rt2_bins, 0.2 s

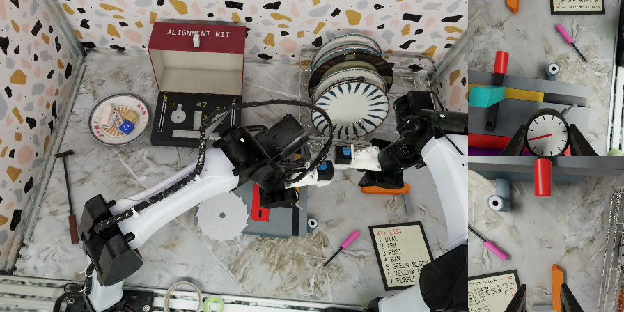R 310 -260 167, 1 25 -97, 100 -3 0, 32. L 244 -86 189, -2 -48 -88, -99 -11 8, 41. Camera -7 22 887, 43 2 -90, 8 -100 1

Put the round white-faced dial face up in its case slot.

0 128 128 128 128 128 128 167 159 149 138 128 127 183 255
